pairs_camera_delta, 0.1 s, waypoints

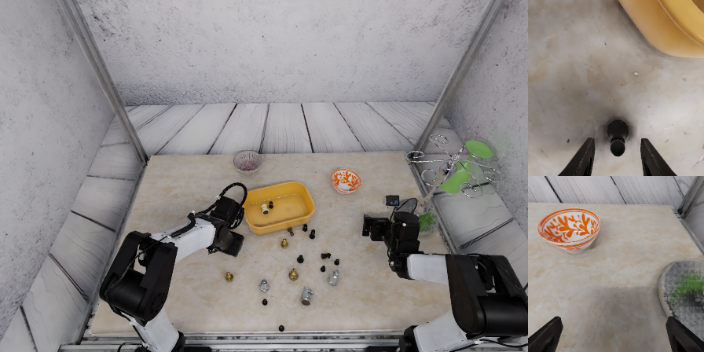R 383 137 942, 7 -35 93, 100 0 -8, 96. L -107 229 942, 11 41 91, 93 28 -24, 41. Camera 887, -1 -66 -76

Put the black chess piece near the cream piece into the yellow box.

R: position x=+0 y=+0 z=+0 | L: position x=+4 y=-5 z=+0 rotation rx=+1.4 ry=+0.9 rz=-0.2 grip=+1
